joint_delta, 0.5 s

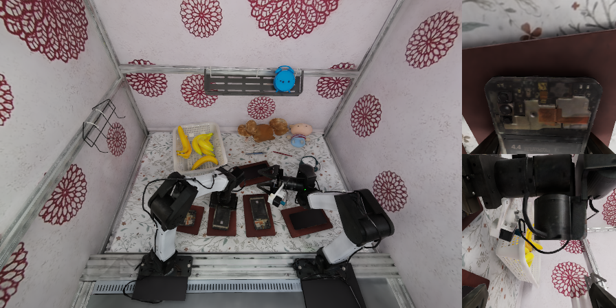R joints 14 95 33 50 -64 -92, 307 -70 174, 20 98 -9, 12 7 99, 91. L joints -41 109 70 -54 0 -36, 241 90 24, -3 4 -100, -11 -99 -3, 73. Camera -135 67 876, 64 -1 -77, 1 -100 2

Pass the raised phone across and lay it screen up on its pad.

R530507484627487540501 L500500500507500500459
